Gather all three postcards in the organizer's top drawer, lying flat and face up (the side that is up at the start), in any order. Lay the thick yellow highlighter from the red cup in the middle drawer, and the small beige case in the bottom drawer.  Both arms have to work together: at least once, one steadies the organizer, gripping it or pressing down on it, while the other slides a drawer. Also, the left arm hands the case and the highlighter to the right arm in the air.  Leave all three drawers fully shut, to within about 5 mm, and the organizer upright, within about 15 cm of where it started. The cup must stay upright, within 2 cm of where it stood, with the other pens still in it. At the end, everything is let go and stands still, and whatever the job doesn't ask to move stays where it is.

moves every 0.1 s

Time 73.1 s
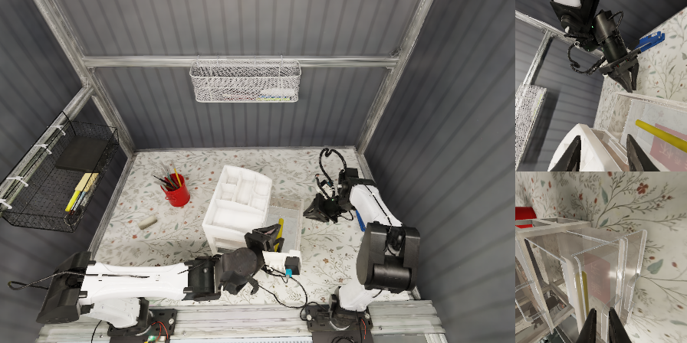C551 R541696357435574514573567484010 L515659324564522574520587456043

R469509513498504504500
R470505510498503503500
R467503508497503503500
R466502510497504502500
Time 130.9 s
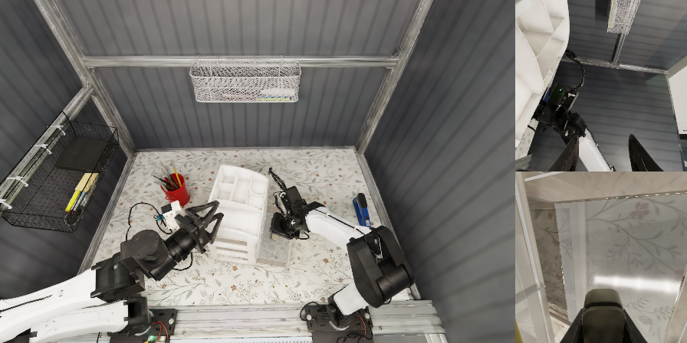C551 R514714350459589519589543486028 L475637330563506577495401512047

R504518489496500496490
R505518488495500497490
R505519486494500497490
R505520486494500497490
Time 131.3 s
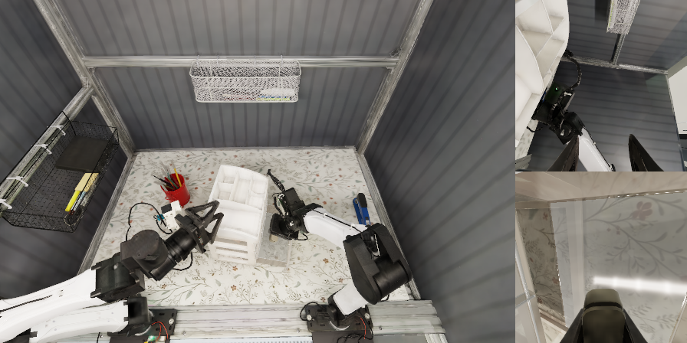C551 R514716350460590519589543486028 L475637330563506577495401512047

R505520485494500497490
R505517486494500497490
R505514487494500497490
R506511487495500497490
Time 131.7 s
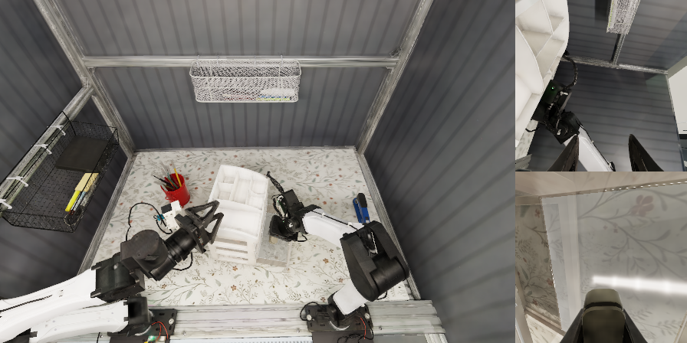C551 R513718350460590518589543486028 L475637330563506577495401512047

R506510487495500497490
R506510487495500497490
R506510487495500497490
R506509488495500497490
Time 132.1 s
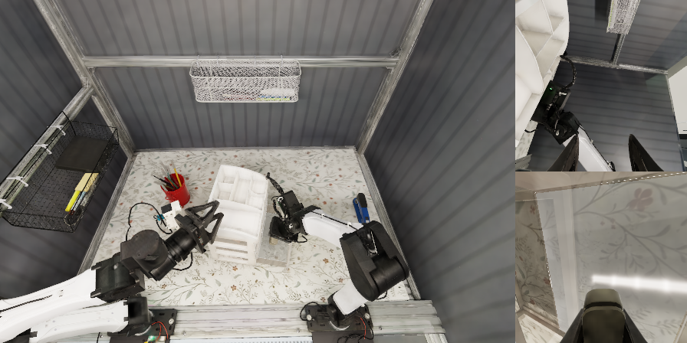C551 R514719349460590517590542485028 L475637330563506577495401512047

R505507491496500498490
R504505493497500498490
R503504494497500499490
R503503496
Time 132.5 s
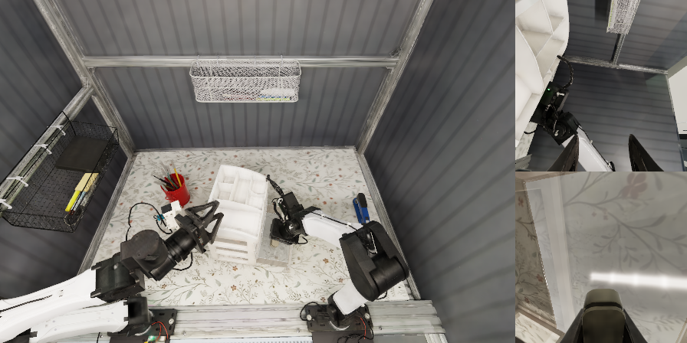C551 R514721347462591515590540484028 L475637330563506577495401512047

R502502498
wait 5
R500499501
R500498500
R499496500500499500514
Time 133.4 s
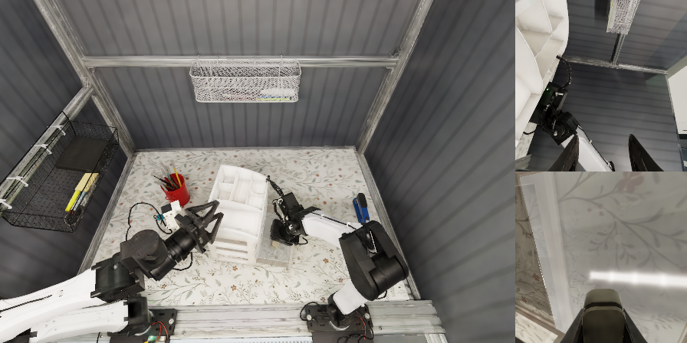C551 R515721346462592514590540484028 L475637330563506577495401512047

R499494500500499500513
R499495500501499500512
R499495502
R500484500500499501500
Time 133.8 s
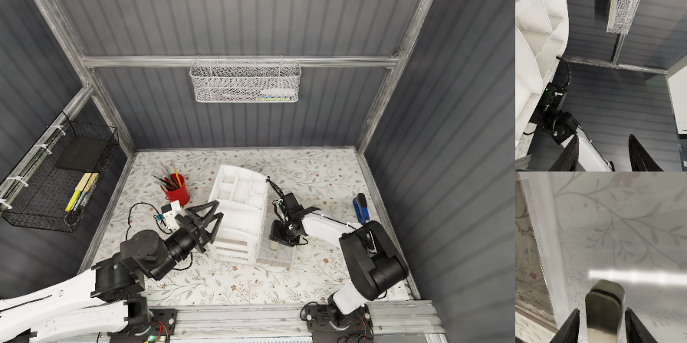C551 R515721345463592512591539484040 L475637330563506577495401512047

R502473496499498501500
R502458497500496505500
R501446501503495509500
R500441503504495512500
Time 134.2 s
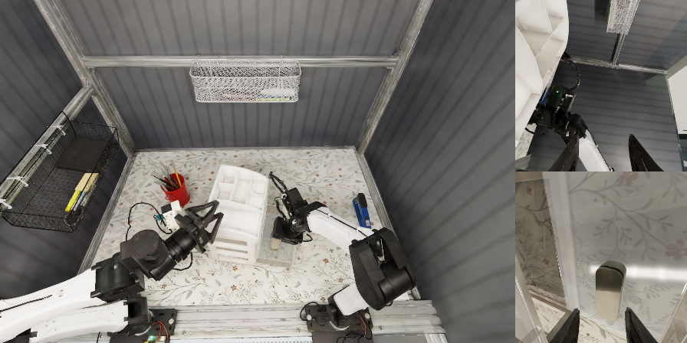C551 R517712344460591510590541485040 L475637330563506577495401512047

R498457501503495509500
R509466504502494510470
R520472509502493512470
R526471515504493513484
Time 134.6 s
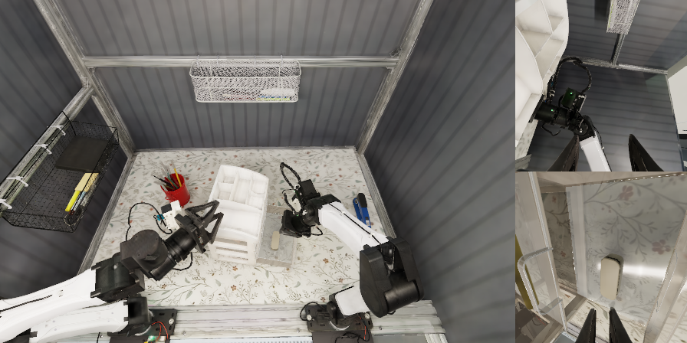C551 R521705345453588509587548486011 L475637330563506577495401512047

R526474518506493514500
R525480518506492513500
R527486519504493513500
R519488516504494510500
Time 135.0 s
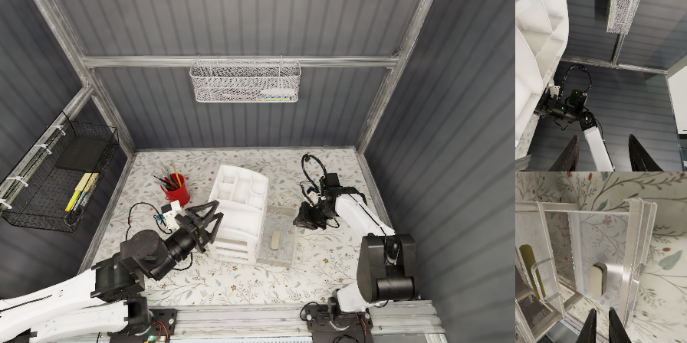C551 R535702352443582511581558486010 L475637330563506577495401512047

R513498516505495511500
R510508518505496511500
R509512519504497511500
R505520520503500510500
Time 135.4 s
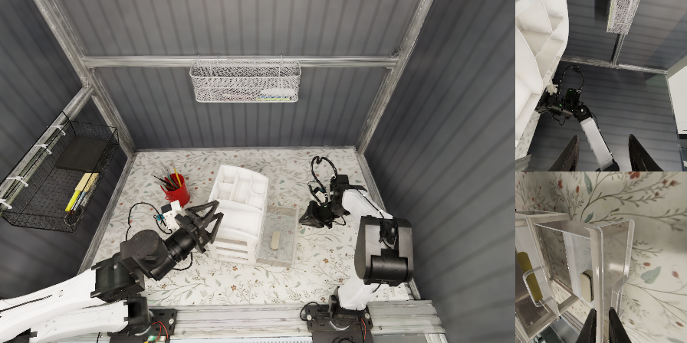C551 R539706355438578509576563486010 L475637330563506577495401512047

R497524520503501510500
R494519516503501509500
R480514514502503506500
R466505515502504503500
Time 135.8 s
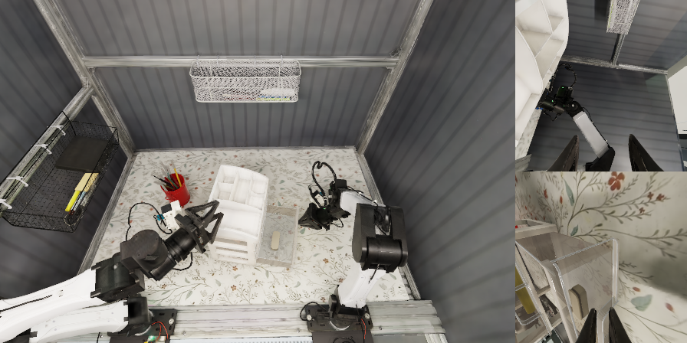C551 R538716359434574509572567483010 L475637330563506577495401512047

R468499514502503503500
R464496515502503502500
R463495516502504502500
R464495514502503502500
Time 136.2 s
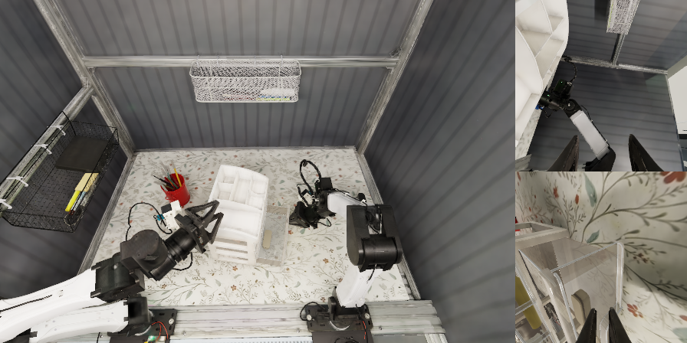C551 R529716361434574510572567482010 L475637330563506577495401512047

R460495513503502502500
R459496513502502502500
R463497512502502502500
R463497512502501502500
